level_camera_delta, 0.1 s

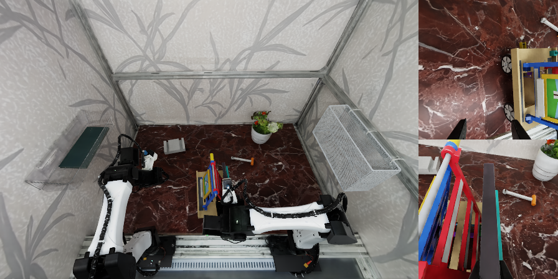R 68 683 277, -1 50 86, 99 -11 8, 14. L -212 681 345, 42 82 38, 89 -45 0, 41. Camera 888, -1 77 64, 100 1 0

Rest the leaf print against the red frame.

R496510500500500501486 L500500500500500500501
